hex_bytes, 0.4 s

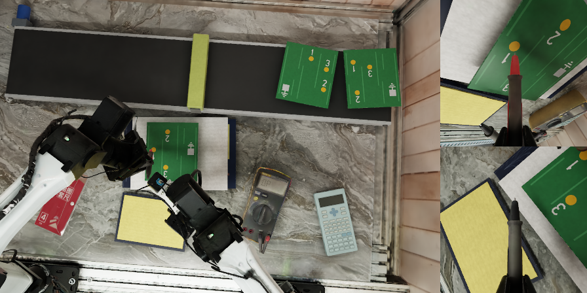R -115 880 -37, -51 85 13, 59 23 77, 12. L -179 858 60, 42 90 -12, 77 -28 57, 12. Camera 981, -1 99 11, 100 1 0

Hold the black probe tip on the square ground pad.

84889B7237C0734B82FFF7FE8127F57ED7FE814FFF
